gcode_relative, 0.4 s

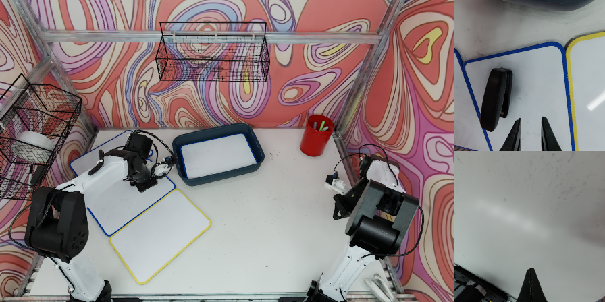R 263 -420 71, -10 29 -95, 29 -90 -31, 0. L 395 228 87, 35 2 -94, -80 -52 -31, 19. Camera -140 -53 883, 65 0 -76, 0 -100 0

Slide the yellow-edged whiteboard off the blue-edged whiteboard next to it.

T2 G91 G1 X-42.3 Y36.4 Z-16.6 A0.6 B4.6 C4.8 S11.7
